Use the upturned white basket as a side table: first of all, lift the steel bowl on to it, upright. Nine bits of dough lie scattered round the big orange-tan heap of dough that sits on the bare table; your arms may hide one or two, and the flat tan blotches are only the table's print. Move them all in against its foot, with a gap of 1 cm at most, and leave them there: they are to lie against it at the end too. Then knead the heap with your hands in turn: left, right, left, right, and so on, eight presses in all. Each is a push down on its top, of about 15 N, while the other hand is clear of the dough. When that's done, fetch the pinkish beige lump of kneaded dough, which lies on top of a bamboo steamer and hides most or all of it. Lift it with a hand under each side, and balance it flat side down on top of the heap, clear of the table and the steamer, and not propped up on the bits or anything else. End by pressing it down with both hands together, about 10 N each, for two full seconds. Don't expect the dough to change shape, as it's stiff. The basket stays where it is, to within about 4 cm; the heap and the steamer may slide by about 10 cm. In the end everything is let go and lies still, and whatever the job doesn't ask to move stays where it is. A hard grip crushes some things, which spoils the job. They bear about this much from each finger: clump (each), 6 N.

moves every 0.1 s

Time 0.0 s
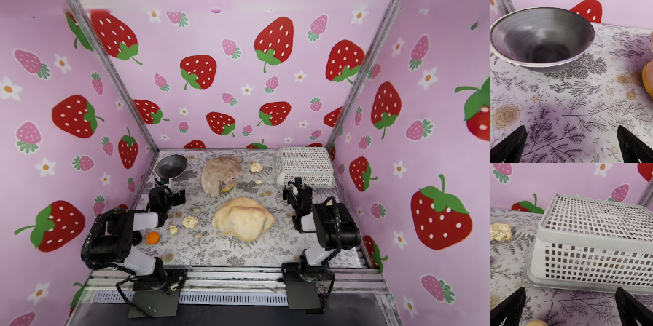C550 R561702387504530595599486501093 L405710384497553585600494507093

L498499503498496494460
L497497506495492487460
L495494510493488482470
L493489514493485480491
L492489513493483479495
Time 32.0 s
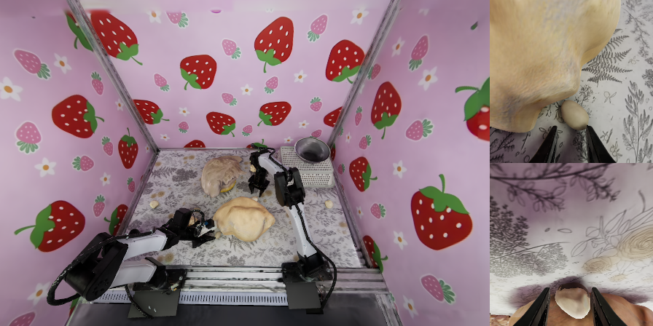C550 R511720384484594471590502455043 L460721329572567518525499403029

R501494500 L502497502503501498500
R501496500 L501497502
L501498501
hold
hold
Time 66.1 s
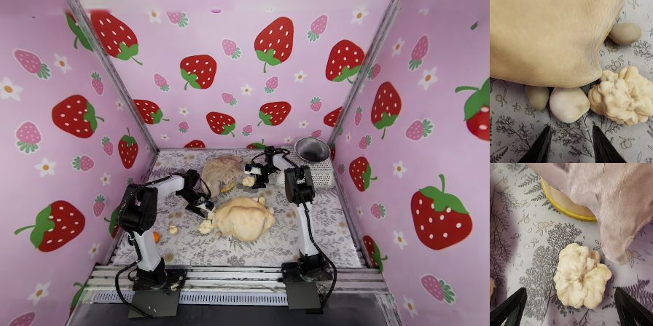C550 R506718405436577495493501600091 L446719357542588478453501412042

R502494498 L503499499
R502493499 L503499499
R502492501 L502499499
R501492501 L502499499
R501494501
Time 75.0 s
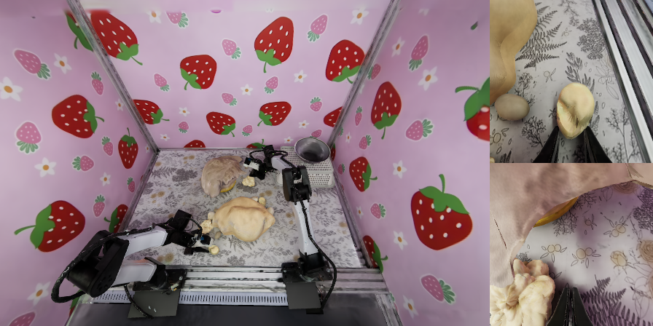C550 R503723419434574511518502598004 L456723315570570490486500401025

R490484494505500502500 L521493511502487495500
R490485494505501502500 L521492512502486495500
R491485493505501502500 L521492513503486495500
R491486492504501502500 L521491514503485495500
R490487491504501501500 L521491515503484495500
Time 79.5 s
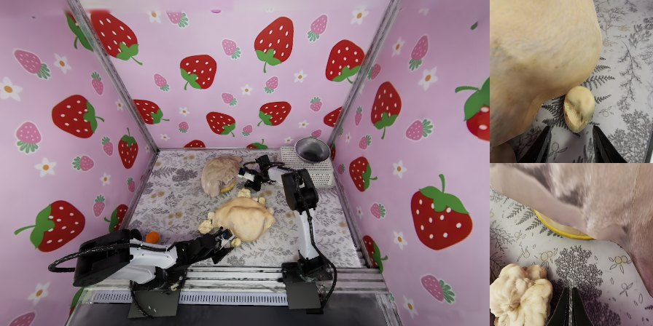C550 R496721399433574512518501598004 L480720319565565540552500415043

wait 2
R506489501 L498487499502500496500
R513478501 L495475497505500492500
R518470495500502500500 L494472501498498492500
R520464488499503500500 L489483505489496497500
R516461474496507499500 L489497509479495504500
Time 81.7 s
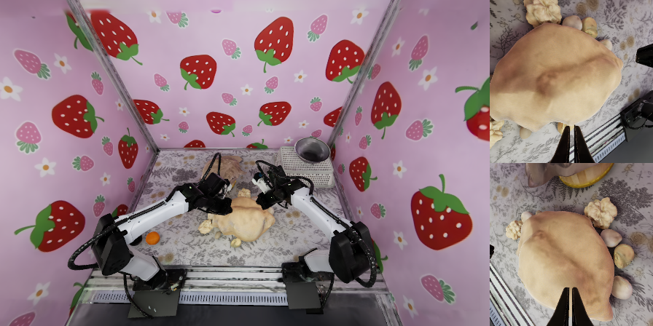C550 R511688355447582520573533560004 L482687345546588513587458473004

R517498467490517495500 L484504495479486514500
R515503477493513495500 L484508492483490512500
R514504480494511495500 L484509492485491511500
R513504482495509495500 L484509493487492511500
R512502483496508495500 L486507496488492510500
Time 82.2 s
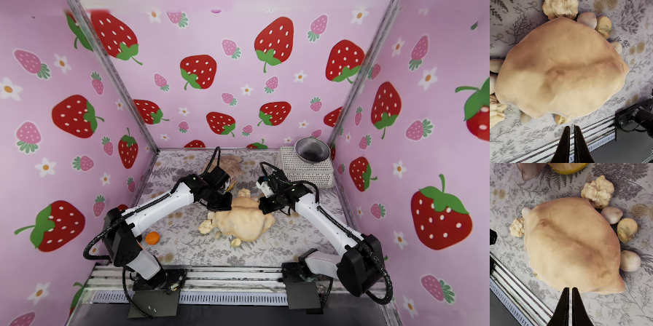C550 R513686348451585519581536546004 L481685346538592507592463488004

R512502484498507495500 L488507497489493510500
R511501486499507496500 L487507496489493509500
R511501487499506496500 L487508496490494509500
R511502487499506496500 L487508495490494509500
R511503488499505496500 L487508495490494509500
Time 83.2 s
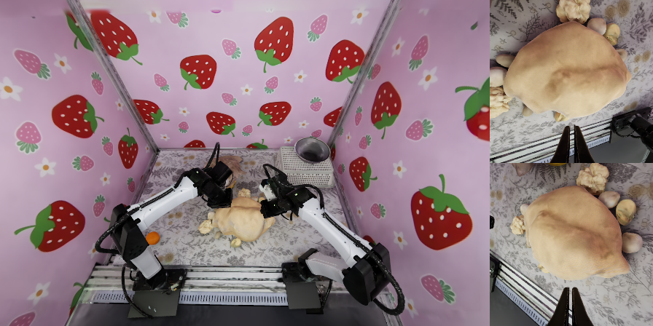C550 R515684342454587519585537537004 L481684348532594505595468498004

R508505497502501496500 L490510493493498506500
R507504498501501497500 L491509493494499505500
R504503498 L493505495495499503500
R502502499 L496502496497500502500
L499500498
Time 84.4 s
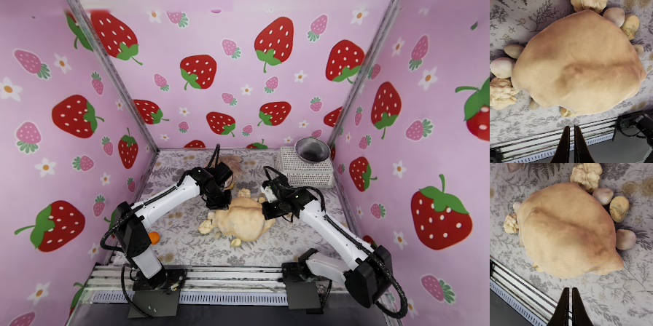C550 R517685342457588521587534537004 L479687346527596499596473501004

L527523501501500506500
L531525502502500506500
L529523504503499506500
L527521506504498506500
L518519506503498506500
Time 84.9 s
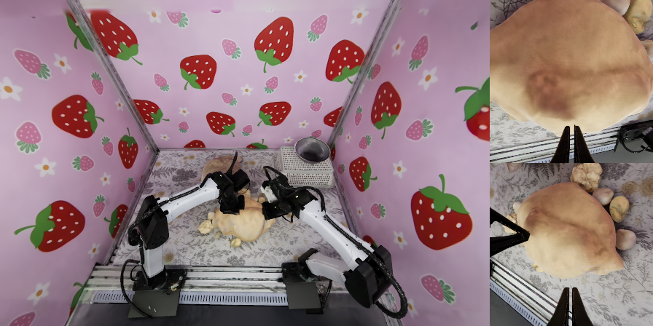C550 R517685342457588521587534537004 L491697345519598496598481500004

L509518503502498506500
L500516501501498506500
L498516500500498506500
L495525497499499508500
L492534494497500510500
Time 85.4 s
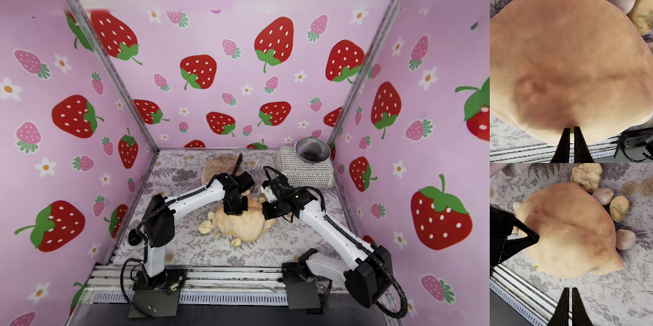C550 R517685342457588521587534537004 L492699345516599496599484501004

L488543491495500513500
L486552488493501515500
L486551488493501515500
L486550488493501514500
L486550488493501514500
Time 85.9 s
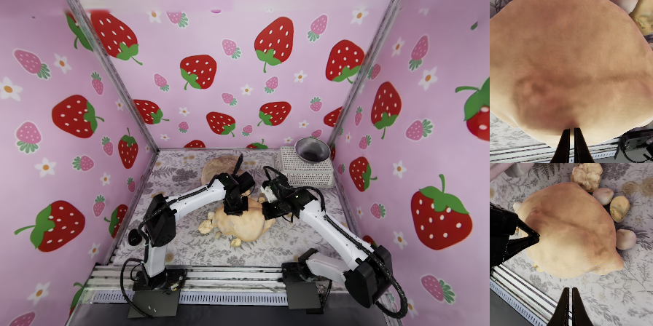C550 R517685342457588521587534537004 L492700345515599495599485502004

L486549488494501514500
L490537492496501510500
L494524496499500507500
L496512500501500503500
L499500504504500500500
R491508505499500498500 L491491505504500497500
R481517509498500496500 L483481505505500495500
R474525514497500494500 L475473504505500492500
R471528520499501493500 L467466503504500492500
R474524523501503493500 L465464502504501491500
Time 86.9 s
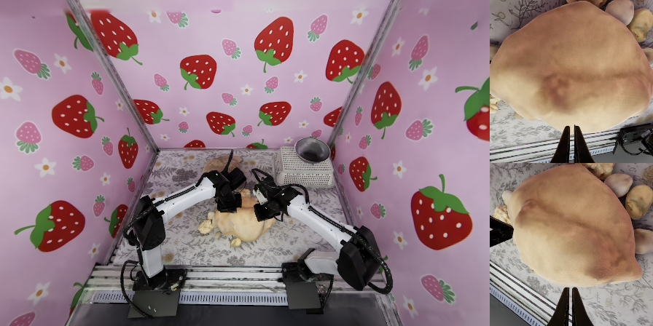C550 R510694342462592512587531537004 L485693347521598499598479503004

R475520523502503494500 L467465498503502491500
R484514519502503494500 L476478494501503494500
R491511515502503495500 L486488492500503497500
R497515509500502495500 L494497492499504499500
R500522504498502493500 L496500492499503500500
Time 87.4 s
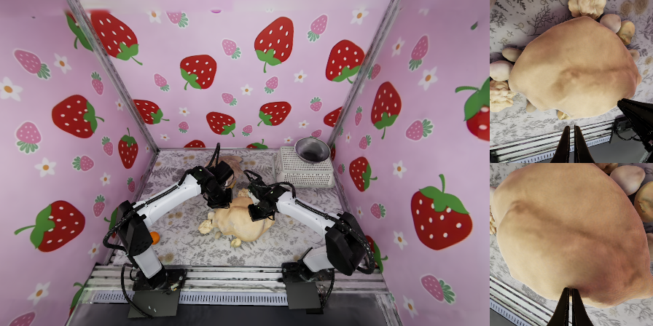C550 R507699343468594509590527535004 L479686348528596501596472503004

R504530499495501490500 L496500493
R509539493493500488500 L496500494
R509537493493500488500 L496499495
R509535494494500489500 L498497496
R509535494494500489500 L499496498
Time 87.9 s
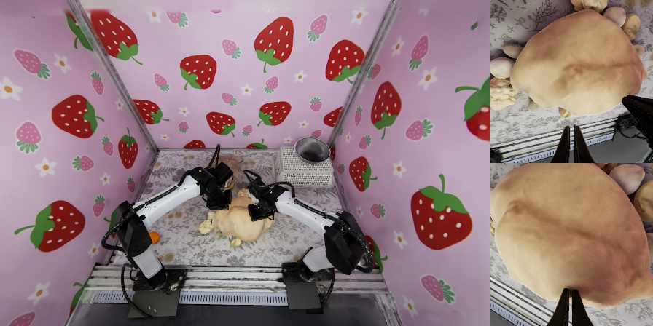C550 R507700343469595509590526535004 L478686347527596499596473501004

R509535494494500489500 L500497499
R503524500497500493500
R498513506501501496500
R495502510504501500500
R492492515507501503500
R500485511508501505500 L509509501500500502500
R507476508509501507500 L518517501500500504500
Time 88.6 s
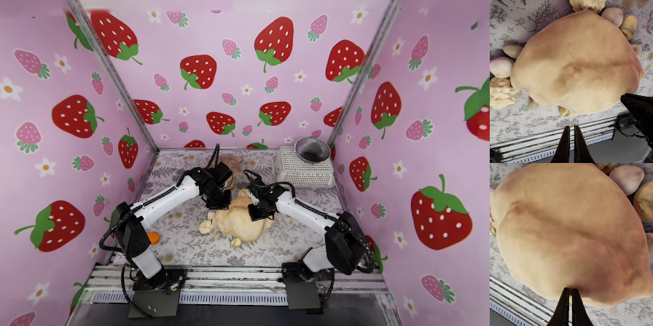C550 R507698344467594511590527535004 L479686346528596500596472501004

R515470503510501509500 L526524502500499506500
R522469496508500508500 L531530505500498508500
R525474489505498506500 L533528510502497508500
R526478486503497505500 L533525513503497507500
R518488488500497502500 L523522511503497506500
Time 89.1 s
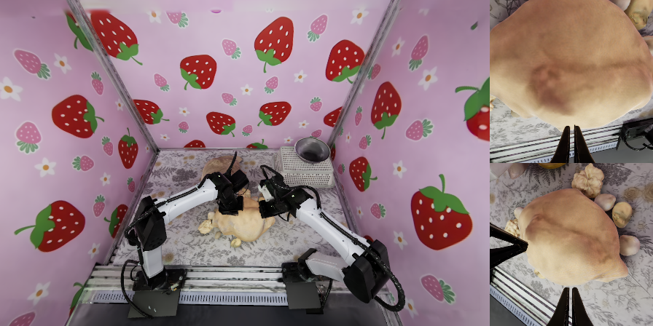C550 R515685343456587523587534535004 L489696344519598496598481498004

R510497491499497500500 L513521508502496506500
R502504494498496499500 L504521506501496506500
R501504497499497499500 L502521505500497506500
R500503498 L500527502498498508500
R500503498 L497534498496498510500
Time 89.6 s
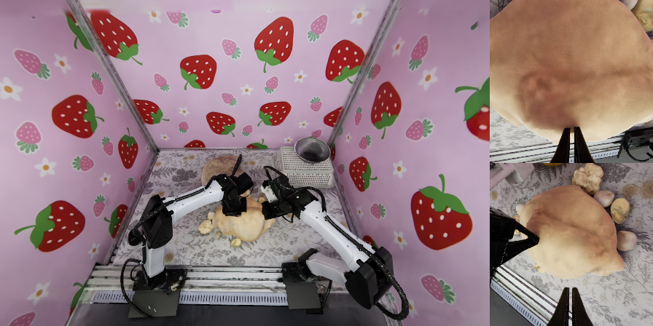C550 R517684342456587522586535537004 L491700344515599496599485500004

R500502499 L494542495494499512500
R501502500 L491551492492499514500
L491551492493499514500
L491550492493499514500
L491549492493499513500
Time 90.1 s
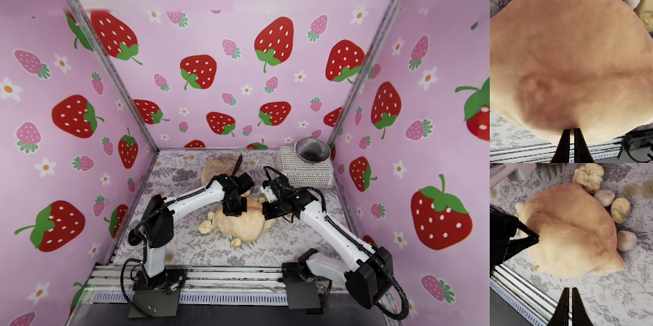C550 R517685342456587521586534538004 L491700344514599496599486500004

L491549492493499513500
L495536496496499510500
L499524500498499506500
L501512504501498503500
L504500508503498499500
L496490509503498497500
L488481509504498494500
L482475508504499492500
L478472507503499492500
L482475506503500493500
L490486503501501496500
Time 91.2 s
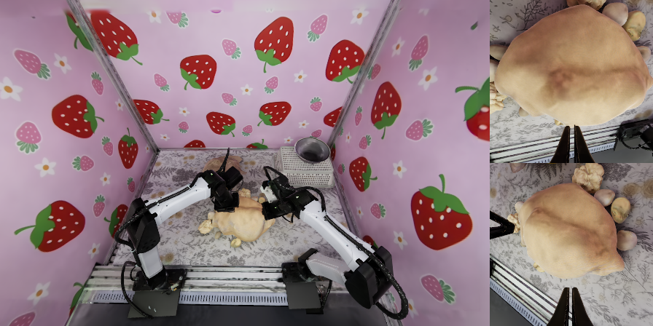C550 R517685342456587521586534538004 L484691346523597500597477502004

L491492500500501497500
L491494500
L490492500500500497500
L491489501501500497500
L492490501501500497500
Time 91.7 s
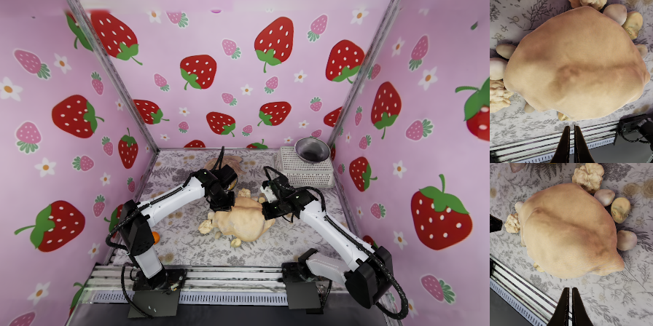C550 R517685342456587521586534538004 L481689346525597500597475501004

L493491501
L492493501500500498500
L492494501
L494495500
L497497500
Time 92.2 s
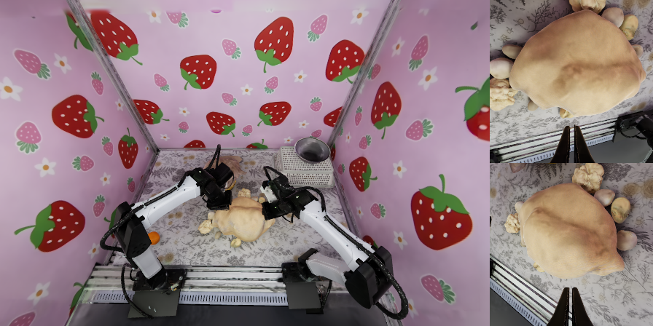C550 R517685342456587521586534538004 L479686346527596500596473501004

L498498500
L498498500
L498498501
L499498501
hold
hold
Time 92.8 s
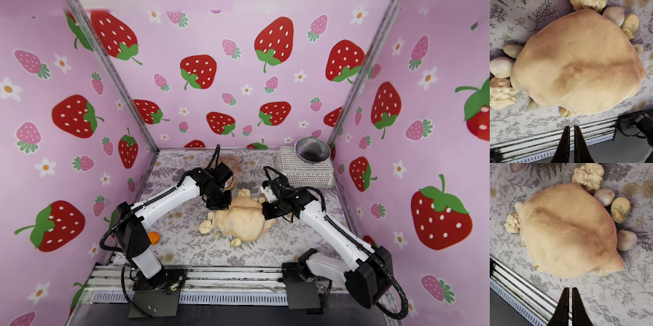C550 R517685342456587521586534538004 L478686346527596500596473501004

hold
R491509504498500498500
R482518509497500495500
R474525514497501494500
R471523519500502494500
R473518522503503495500
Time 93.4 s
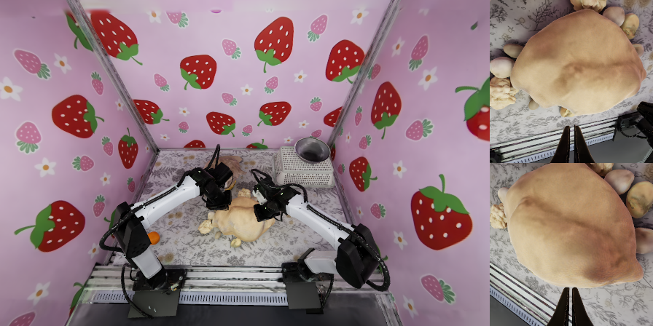C550 R510696342463592511588531537004 L478686346527596500596473501004

R475514523504503495500
R483509520504503496500
R490506515503503496500
R494512511502502497500
R496519507500501495500
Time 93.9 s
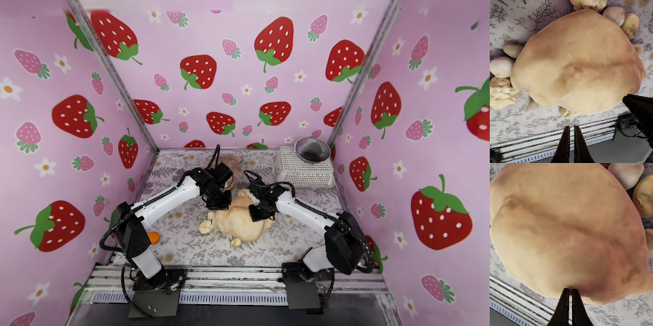C550 R508700343470595508590526535004 L478686346527596500596473501004

R501528502497501493500
R505537496495500490500
R505534496495500491500
R505533497496500491500
R505533497496500491500
R505533496496500491500
R500522503499500495500
R495511509503501499500
R491500513506501502500
R488490518509501506500
R496483514510501507500 L509508500500500502500
R503474511511501509500 L518516500500500504500
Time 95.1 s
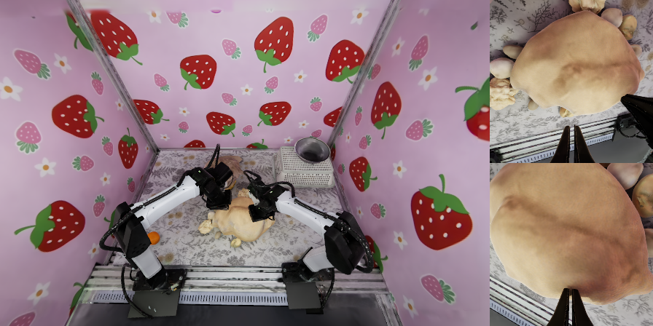C550 R508699343470595509590526534004 L479685346528596501596472501004

R511467507512501511500 L526524501499500506500
R519463501511500511500 L530534501499499509500
R523466493508499509500 L530540503499498510500
R525471487505497507500 L528539504500498510500
R517482487503497504500 L520534504500497509500
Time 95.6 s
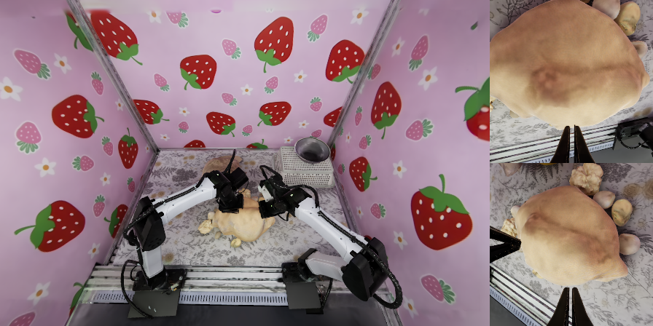C550 R515686344457588522588534535004 L490694345521598498598479499004

R509492490501496501500 L510531502499497509500
R503499493500496500500 L502530500498498509500
R501500496 L499530498498498509500
R501500498 L496535495496499510500
R500499498 L494540492495499511500
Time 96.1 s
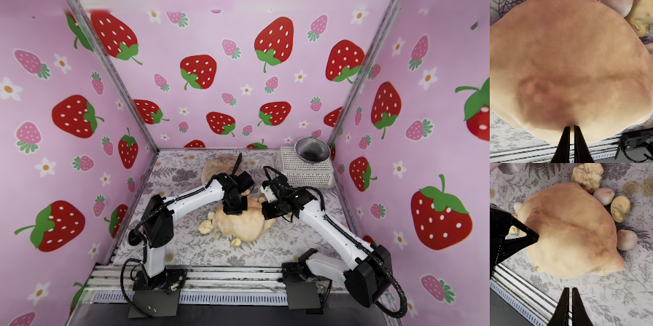C550 R517685342456588521586535537004 L492699346516599497599484500004

L490546489493500513500
L487553486491500515500
L487552486491500515500
L487552486491500515500
L487551486492500515500
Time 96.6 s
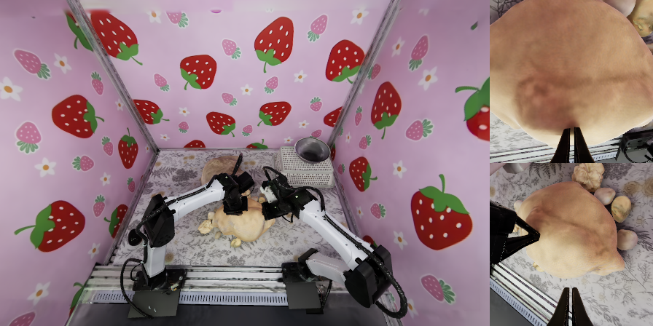C550 R517685341456588520586534538004 L492700346515599497599485501004

L487551486492500514500
L491538490494500511500
L495526495497500507500
L498514498499499504500
L500502502502499501500
R491509505499501498500 L493492503502499498500
R482517509498501496500 L485482504503499495500
R474525515497501493500 L476475502502499493500
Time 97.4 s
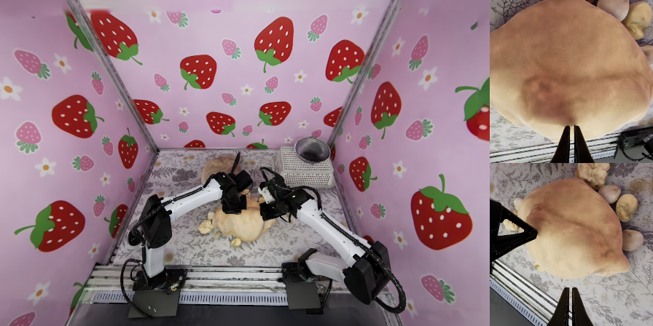C550 R514688341458589517586533539004 L490696346519598499598481501004

R472529520497503492500 L469474500502500493500
R474525523500504493500 L468478498500501493500
R475518524502505495500 L469483494498502494500
R482511521503504496500 L479494493497503497500
R489509516502504496500 L488503492497503500500
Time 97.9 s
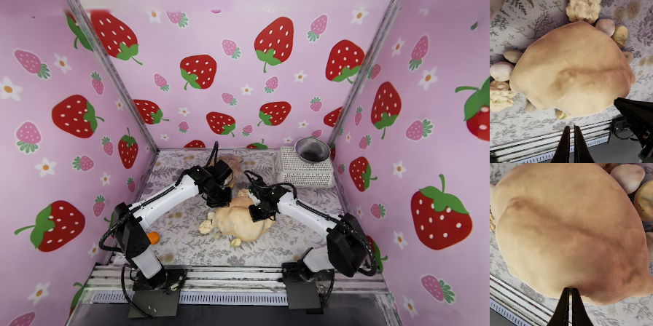C550 R507699343468594509589527537004 L479683348530595504595470503004

R495514510500503495500 L496510492497503502500
R498521506498503494500 L498514492496503503500
R502529501496502492500 L498513493497502503500
R506538495493501489500 L498512493497502503500
R506537495494501490500 L498511495497501502500
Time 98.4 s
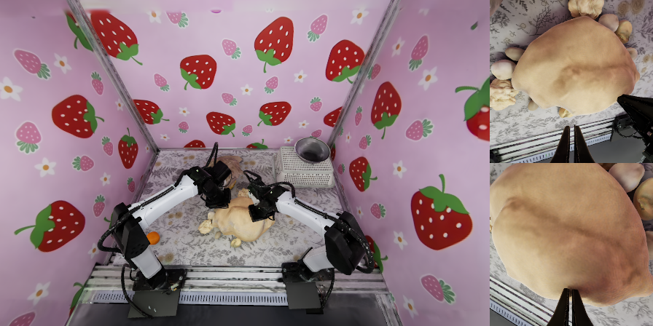C550 R507700343469595509590526536004 L478684347529596502596471502004

R506534496494501490500 L500507497
R506534496494501490500 L501505499
R506534496494501490500 L501503500
R501523502498502494500 L501503500
R496512507501502498500 L501503500
R493501512505502501500 L501503500
R490492517508502504500 L501503500
R497484513509502506500 L501503501
